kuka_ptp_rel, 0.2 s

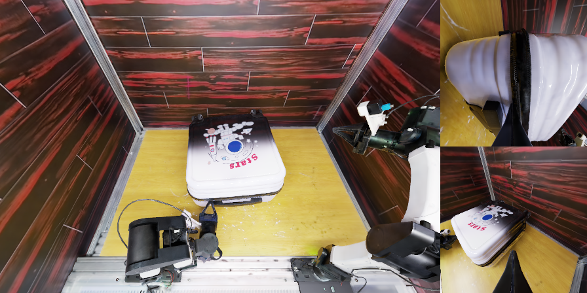R joints -31 87 100 -67 -67 -52, 349 -325 389, 66 68 -32, 72 -70 -1, 0. L joints -76 104 10 84 -73 -98, 215 101 106, 100 -6 -8, 7 -4 100, 0. Camera -46 58 797, 63 0 -78, 0 -100 -1

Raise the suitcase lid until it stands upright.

R: GRIP(0.2)
L: PTP_REL {A1 0.14, A2 -4.09, A3 0.73, A4 -4.26, A5 -0.56, A6 0.27}
